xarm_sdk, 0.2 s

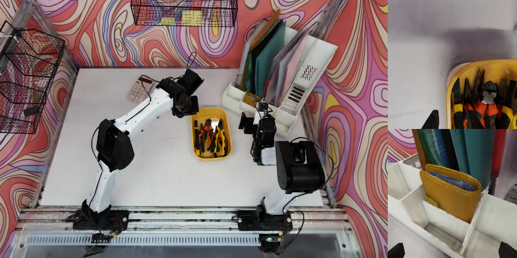R 416 -299 76, 94 -1 -34, -2 -100 -5, 91. L 409 -23 116, 29 -19 -94, 4 -98 21, 27. Camera -110 -45 933, 47 0 -88, 0 -100 0
right.set_servo_cartesian([416.4, -298.8, 75.8, -172.2, -69.9, -8.6])
right.set_gripper_position(850)
left.set_servo_cartesian([408.9, -23.0, 115.7, 167.3, -16.1, 6.1])
left.set_gripper_position(249)

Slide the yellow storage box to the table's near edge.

left.set_servo_cartesian([386.9, -27.5, 108.0, 168.8, -8.2, 6.3])
left.set_gripper_position(247)
